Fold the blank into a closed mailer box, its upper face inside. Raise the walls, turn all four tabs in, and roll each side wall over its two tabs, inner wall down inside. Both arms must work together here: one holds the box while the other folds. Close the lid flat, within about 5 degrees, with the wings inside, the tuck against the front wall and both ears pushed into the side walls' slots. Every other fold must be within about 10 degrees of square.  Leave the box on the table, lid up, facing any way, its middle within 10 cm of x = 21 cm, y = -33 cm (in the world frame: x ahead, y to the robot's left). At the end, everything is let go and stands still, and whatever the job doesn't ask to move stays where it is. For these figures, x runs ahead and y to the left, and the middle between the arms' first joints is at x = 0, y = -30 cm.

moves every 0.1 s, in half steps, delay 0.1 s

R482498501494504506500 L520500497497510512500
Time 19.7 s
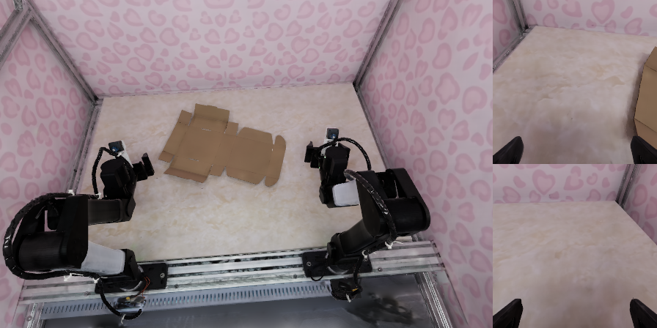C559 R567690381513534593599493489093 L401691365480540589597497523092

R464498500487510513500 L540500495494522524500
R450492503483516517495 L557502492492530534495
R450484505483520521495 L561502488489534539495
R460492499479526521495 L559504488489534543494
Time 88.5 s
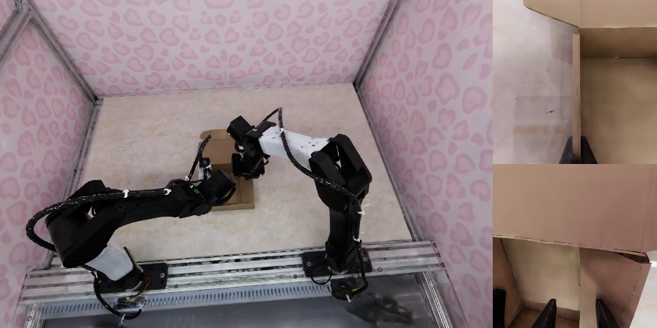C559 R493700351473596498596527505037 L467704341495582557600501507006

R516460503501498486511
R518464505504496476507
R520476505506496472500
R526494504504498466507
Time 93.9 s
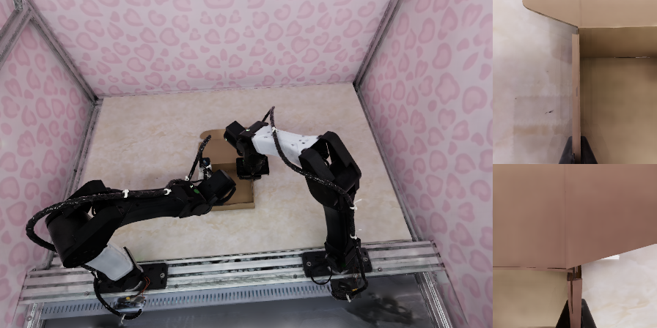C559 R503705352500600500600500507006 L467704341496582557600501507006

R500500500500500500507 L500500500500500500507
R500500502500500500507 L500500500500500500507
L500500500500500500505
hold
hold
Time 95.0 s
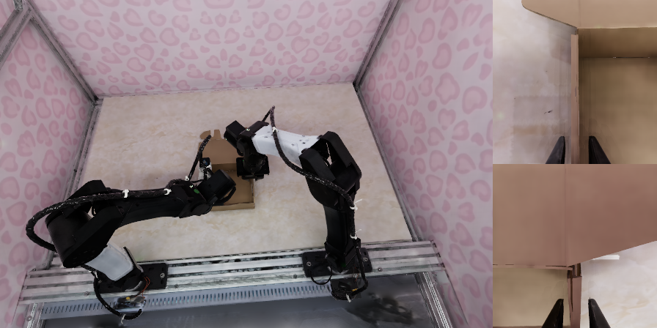C559 R503705352500600500600500507022 L468704341496582557600500507021

hold
R498460500 L498460500
R498420500 L498420500
R513422509499500514500 L483422517493504485500
R533442514498500530500 L466442530488508471500
R553476514493500538492 L444484532476512464493
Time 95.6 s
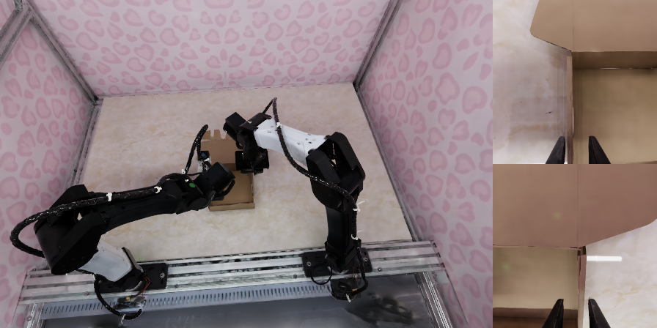C559 R503696354495600502600505507022 L468694343500582557600495507021

R551500516491498541492 L446508526473520460493
R533506518493492546492 L466512522473530454491
R521502521497490550500 L478504525478534448495
R518496523500488554500 L486496529482534447495
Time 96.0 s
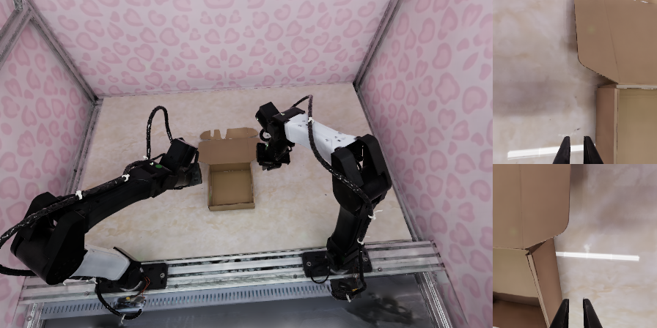C559 R515694357477597498597523502012 L454693350516587546597477510011

R520492523502490556500 L488492531482536445500
R502502528502490556500 L508502535482536443500
R484514531502488556500 L524510534484534441500
R470524534500488558500 L534518528484534441500
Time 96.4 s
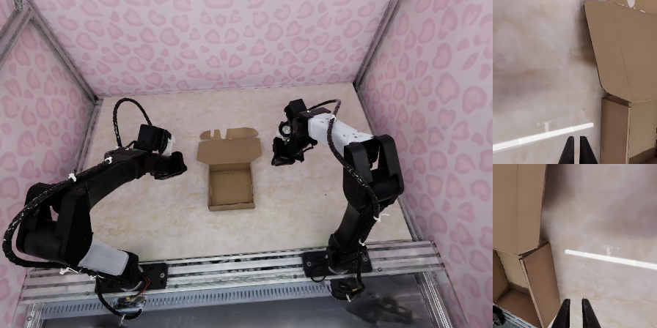C559 R522694362454589498589546501011 L447695357540585534589455507006

R466540532496488558500 L534520528484532441500
R468544526494490554495 L532512532488528443500
R474538524497492548495 L526506528490522447500
R475526520499494544500 L525500518491520453500
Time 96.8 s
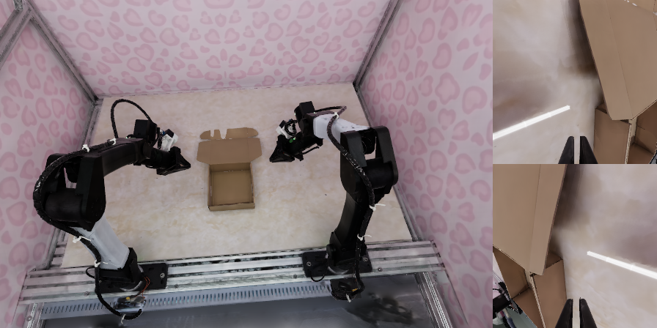C559 R519698368434575496575566502005 L448701363563575520576435505006

R477518512500494532500 L524494506494516466500
R481514509500494528496 L518494505496514470494
R483516507498496526500 L516494503496512474494
R485520509496496526500 L511500509494510474500
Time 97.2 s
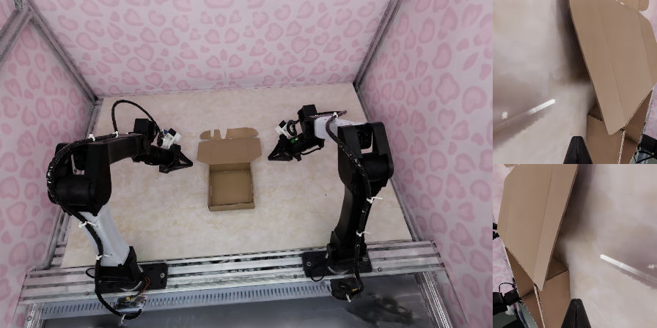C559 R518700371425566496566575504000 L450702366574566514566425503000

R487522509496498524500 L510504507492508473500
R487520511496498524500 L510504505492508473500
R487514513498498524500 L510502505492508475500
R487512509499496520500 L508498501493508479500
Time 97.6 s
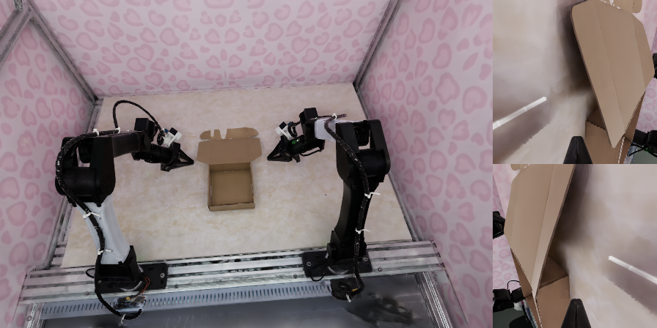C559 R517703372420559495559581503000 L451704368579560510560420504000

R489508507499496514500 L508494497497506484500
R490504505499496510500 L507492492497504486500
R490502503499498510500 L507494492497504488500
R492506499497498508500 L506494494497502490500
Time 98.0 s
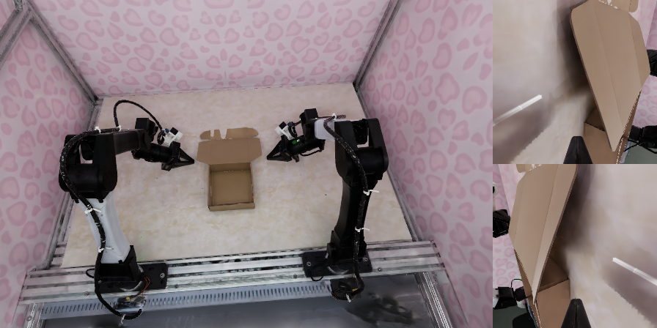C559 R517703373417556495556583504000 L451704369582557508557418504000

R492508499495498508500 L504496494499502490500
R494508498496498506500 L504498496499502492500
R496506500
hold
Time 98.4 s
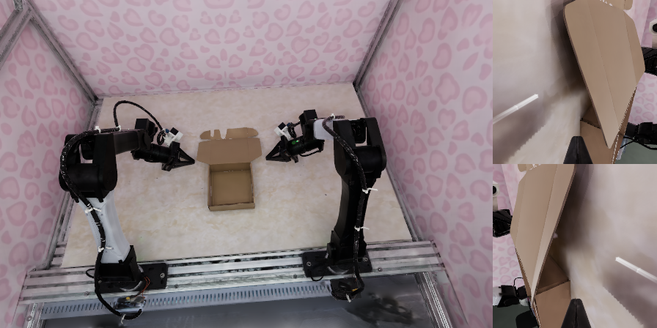C559 R516704373416554493554584503000 L451704368584554507554416504000

hold
hold
hold
hold
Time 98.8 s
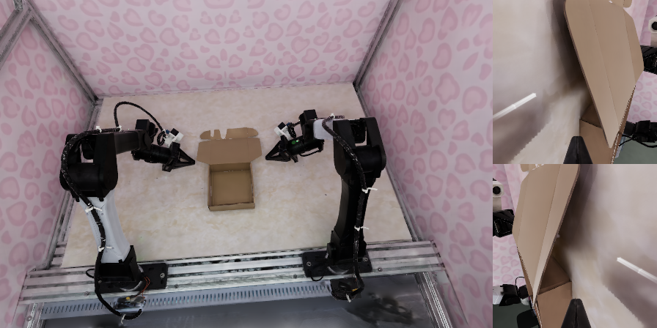C559 R516703374415553493553585504000 L452704368585553506553415504000

hold
R489510489 L509508493
R477518480 L517516483
R465516482 L529516484
R455512483 L539510487498496502500
R468478502 L530478504
R487454517 L513450519
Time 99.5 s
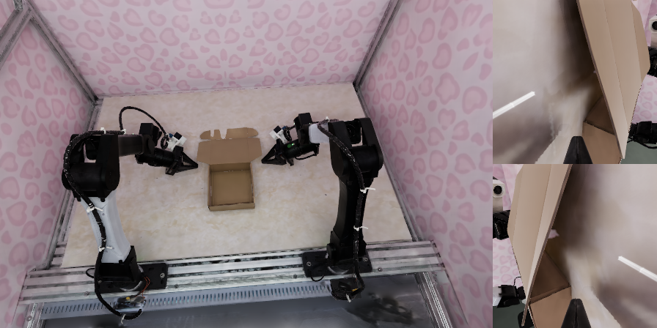C559 R511706371415553492553585503000 L455707366585553505553415506000

R490442523 L508434527506496502500
R480432523 L514428531506496502500
R473438514 L523438522
R469442508 L527450514
